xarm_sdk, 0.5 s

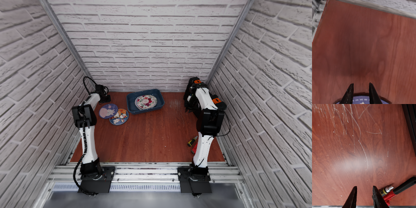R 413 -321 136, -5 9 -99, -17 -98 -8, 26. L 605 431 37, 51 13 -85, 26 -97 0, 25. Camera -51 -56 804, 63 -1 -78, 1 -100 1
right.set_servo_cartesian([413.3, -321.1, 136.2, -175.4, 4.0, -9.7])
right.set_gripper_position(227)
left.set_servo_cartesian([605.5, 430.9, 36.8, 179.9, -31.6, 14.9])
left.set_gripper_position(221)

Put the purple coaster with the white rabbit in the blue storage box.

right.set_gripper_position(231)
left.set_servo_cartesian([601.8, 429.6, 3.2, 179.6, -30.6, 15.1])
left.set_gripper_position(228)
